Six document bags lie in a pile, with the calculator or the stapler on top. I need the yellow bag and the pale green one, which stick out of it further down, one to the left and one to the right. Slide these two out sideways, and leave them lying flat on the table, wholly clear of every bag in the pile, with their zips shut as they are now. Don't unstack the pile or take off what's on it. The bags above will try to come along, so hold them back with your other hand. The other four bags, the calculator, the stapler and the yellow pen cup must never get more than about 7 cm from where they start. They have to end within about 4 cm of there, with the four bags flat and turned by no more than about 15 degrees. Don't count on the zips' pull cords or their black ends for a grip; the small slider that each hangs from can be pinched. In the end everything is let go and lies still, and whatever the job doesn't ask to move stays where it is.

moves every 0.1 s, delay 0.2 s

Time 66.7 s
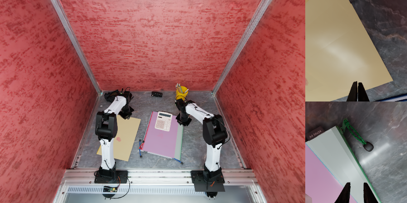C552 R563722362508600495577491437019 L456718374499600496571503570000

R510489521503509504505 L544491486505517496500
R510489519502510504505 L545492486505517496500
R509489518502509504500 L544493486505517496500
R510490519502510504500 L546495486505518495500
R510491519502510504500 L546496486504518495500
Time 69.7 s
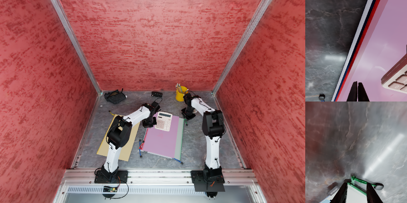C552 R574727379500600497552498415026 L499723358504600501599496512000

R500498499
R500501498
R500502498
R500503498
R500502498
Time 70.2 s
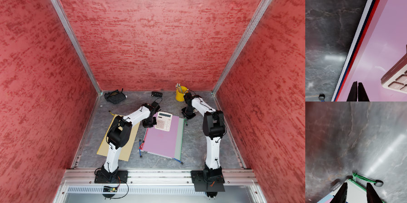C552 R574725379500600499552499415026 L499723358504600501599496512000

R500502498
R500502498
R500502498
R500502498
R500502498
R501502499
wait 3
R500504502 L499504500
R499507504 L498508499
R499511505 L498511499
R499514506 L499512500
R500514506 L500508503
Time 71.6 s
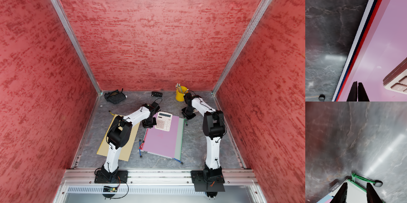C552 R574726379500600499552499415026 L498724357503600500599497512000

R500516506 L501508504
R500517505 L501508504
R499517505 L501510503
R500518504 L500512502
R500519503 L500515502
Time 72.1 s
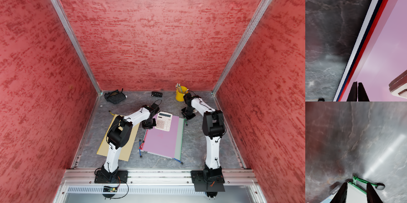C552 R574727380500600499552499415026 L498726356503600499599497512000

R500517502499500500473 L500514502
R500515502499500500473 L500514502
R500513503499500500490 L500514502
R500512502 L500514502
R500512502 L500514502
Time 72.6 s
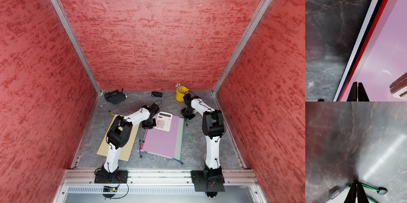C552 R574729380500600499552500415000 L498726356503600500599497512000

R500512502 L500514502
R500510502 L500514502
R499509502 L500514502
R499509502 L500514502
R500508501 L500514502
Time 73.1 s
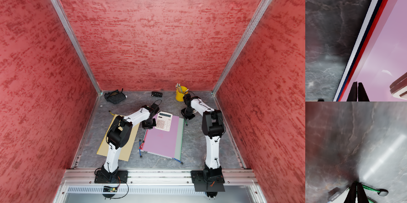C552 R574730380500600499552499415000 L498726356503600500599497512000

R500508501 L500514502
R500508501 L500514502
R500508500 L500514502
R500508500 L500514502
R500508500 L500514502
R499508500 L500514502
R500508501 L500514502
R500508501 L500514502
R500508501 L500514502
R500505501499500500517 L500514502
R500502502499500500517 L500514502
R500504502500500500513 L500514502
R497507507 L500514502
R496509508502500502500 L500514502
R497510508502500502500 L500514502
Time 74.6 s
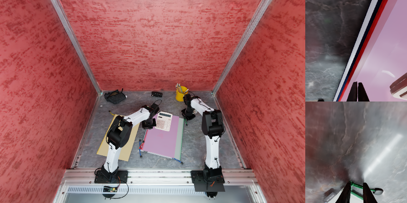C552 R575730378502600496552495415016 L498726356503600500599497512000

R497510508502500502500 L500514502
R496510507502500502500 L500514502
R496510508503500502500 L500514502
R496510507503500502500 L500514502
R497510508502500502484 L500514502
R497510508502500502484 L500514502
R499510505 L500514502
R500510501 L500514502
R500510501 L500514502
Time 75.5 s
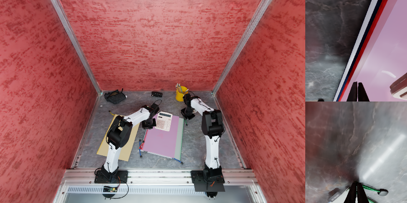C552 R574730380500600498552498415000 L498726356503600500599497512000

R500510501 L500514502
R500510501 L500514502
R500510501 L500514502
R500510501 L500514502
R500510501 L500514502
R500510501 L500514502
R500510501 L500514502
R500510501 L500514502
R500510501 L500514502
R500510501 L500514502
R500510501 L500514502
R500510501 L500514502
R500510501 L500514502
R500510501 L500514502
R500503501500500500514 L500514502
R500496501500500500510 L500514502
R500496502500500500535 L500514502
R499496506502500501527 L500514502
R498499509503500502516 L500514502
R497502509503500502500 L500514501
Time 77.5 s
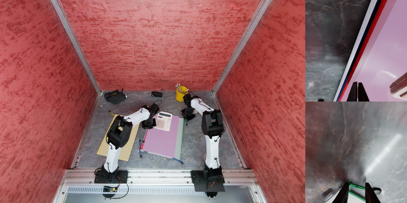C552 R575730379502600495552495415030 L498726357503600500599497512000

R496501504 L500514501
R497502504 L500514501
R497505504 L500514501
R498505503 L500514501
R497505502 L500514501
R498505502 L500514501
R498504502 L500514501
R498505502 L500514501
R497505502 L500514501
R497505502 L500514501
R498504502 L500514501
R498504502 L500514501
R498505502 L500514501
R498504502 L500514501
R498504502 L500514501
R497505502 L500514501
R497502505 L500514501
R498499508 L500514501
R498500508501500502488 L500514501
R498502506501500502487 L500514501
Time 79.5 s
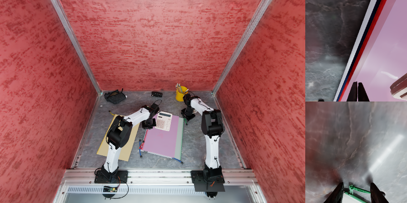C552 R575731380502600497552496415038 L498726357503600500599497512000

R499503503501500501485 L500514501
R500504500500500500492 L500514501
R501504499 L500514501
R502504497 L500514501
R502504497499500499482 L500514501
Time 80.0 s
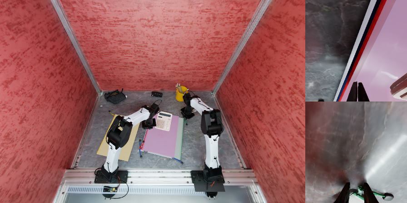C552 R573731383499600500552500415018 L498726357503600500599497512000

R502504497499500499482 L500514501
R502504496498500500494 L500514501
R502501496 L501514501
R502501495 L501514501
R502501495 L501514501
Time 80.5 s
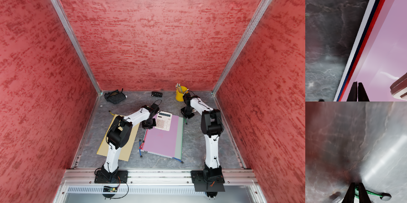C552 R574731383500600500552500415004 L497726357503600501599497512000

R502501495 L501514501
R502501496 L501514501
R502501495 L501514501
R502501495 L501514501
R502501495 L501514501
R502501496 L501514501
R502501496 L501514501
R501501496 L501514501
R501501496 L501514501
R501501496 L501514501
R501501496 L501514501
R501501496 L501514501
R501501496 L501514501
R501498496 L498512499499499506500
R501496497 L496510497499499513500
R503496495 L496510496499499513500
R506496493 L496510495499498511500
R511496491 L496510493498497506500
R516496488 L496511492498497504500
R521496486 L496511491497498504500
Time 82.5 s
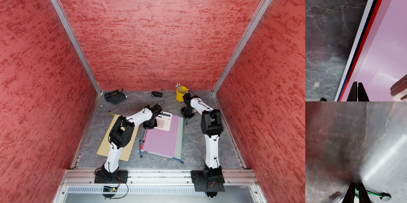C552 R574731383499600500553501415004 L498726357494600503599505511000

R525496486498500497497 L496511491497498503500
R523496487497500496497 L495511491497498503500
R524496488497500495497 L494511492496498503500
R525496489497500494497 L493510492496498503500
R527496488497500494497 L493510492496498503500
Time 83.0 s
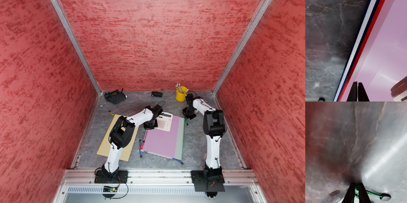C552 R575731382494600501552504415004 L498726356494600504599506511000

R528496489497500494497 L493510493496498503500
R528496489498500493497 L493510493497498503500
R528496489498500493497 L494510493497498503500
R527496490498501492497 L494510493497498503500
R524496491498500492497 L494509494497498503500
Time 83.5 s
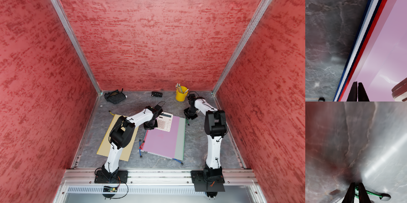C552 R578731381493600500553504415004 L498727356494600503599506511000

R521496492498500492497 L494509494497498503500
R521495493498500492497 L494509494497498503500
R521496493498500492497 L494509494497498503500
R521496493498501492497 L494509494497498503500
R520495493498501492497 L494509494497499503500
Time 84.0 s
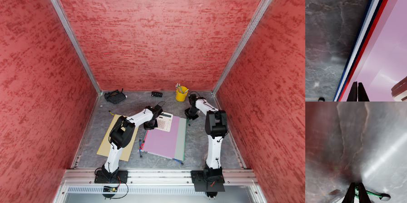C552 R580731380493600500553504415004 L498727356494600503599506511000

R520496493498501492497 L494509494497499503500
R521496493498501492497 L494509494497499503500
R520496492498501492497 L494509494497499503500
R519496493498501493497 L494509494497499503500
R515496494499500494497 L494509494497499503500
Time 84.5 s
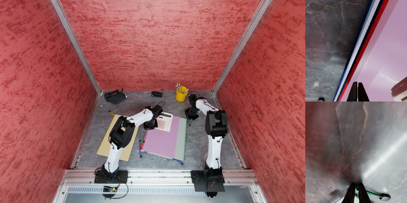C552 R580731380494600500553503415004 L498727356494600503599506512000

R512496495499500495497 L494509494497499503500
R510495496499500495497 L494509494497499503500
R508495496499500496497 L494509494497499503500
R506495497500500497497 L494509494497499503500
R502495498 L494509494497499503500
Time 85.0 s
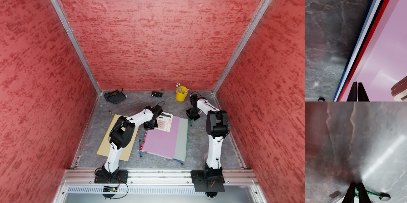C552 R584731379498600499552500415004 L498727356493600503599506512000

R500496499 L495509494497499503500
R498496501 L495509494497499503500
R497496501 L495509494497499503500
R497496501 L495509494497499503500
R497496501 L495509494497499503500
